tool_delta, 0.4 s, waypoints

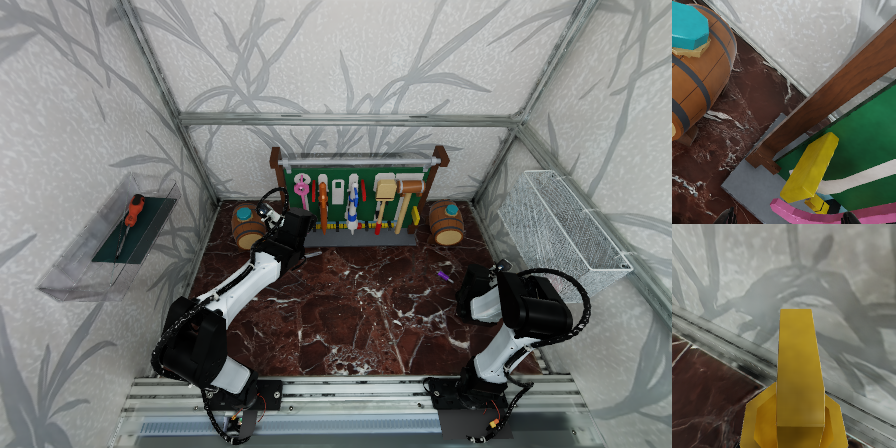R 545 815 444, 81 27 52, 54 -1 -84, 32. L -150 662 543, -27 48 84, 73 -47 50, 47. Camera 883, 1 77 64, 100 -1 0

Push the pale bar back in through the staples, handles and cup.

R504499500500501501468 L491443517530474471501
